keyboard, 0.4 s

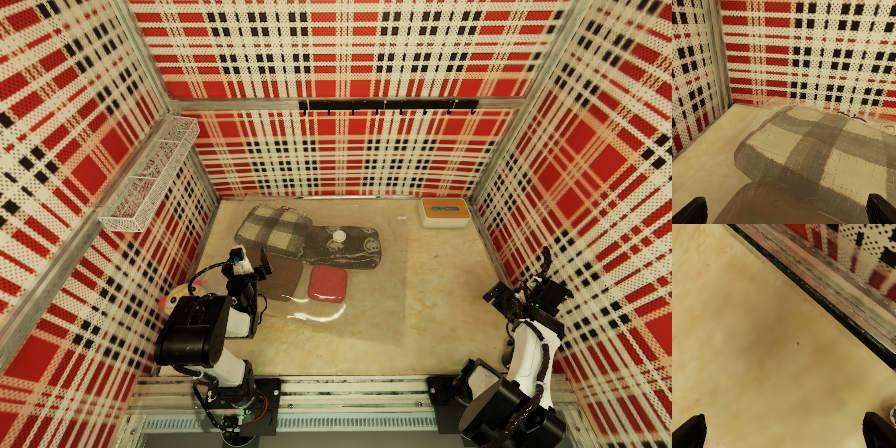R 501 771 328, 26 80 55, 70 23 -67, 91. L -285 747 485, -19 6 98, 98 -6 20, 92. Camera 892, 0 77 63, 100 0 0

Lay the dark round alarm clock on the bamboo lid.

R> d9 f7 s54 k2 q3 l4
